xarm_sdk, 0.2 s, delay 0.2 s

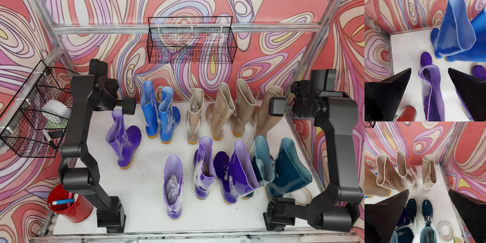R 287 -338 350, 70 -9 -71, -11 -99 1, 85. L 348 301 292, 46 -4 -89, -14 -99 -2, 77. Camera -208 43 874, 64 0 -77, -1 -100 -1
right.set_servo_cartesian([286.8, -338.2, 350.4, 179.3, -45.0, -6.1])
right.set_gripper_position(837)
left.set_servo_cartesian([347.8, 300.6, 292.5, -178.4, -27.4, -8.9])
left.set_gripper_position(764)

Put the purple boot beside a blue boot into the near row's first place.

right.set_servo_cartesian([286.5, -338.0, 350.3, 179.3, -45.0, -6.0])
right.set_gripper_position(849)
left.set_servo_cartesian([353.1, 301.2, 258.2, -178.4, -27.4, -8.9])
left.set_gripper_position(762)
